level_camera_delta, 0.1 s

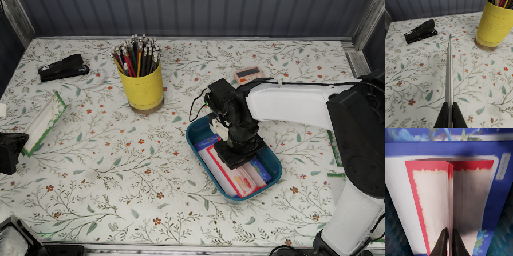R 98 667 362, 1 100 0, 86 -1 51, 6. L -392 561 372, 24 50 83, 96 -1 -28, 4. Camera 704, -1 82 58, 100 2 0

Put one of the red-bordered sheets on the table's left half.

R500483498499501500494 L500500500500500500496
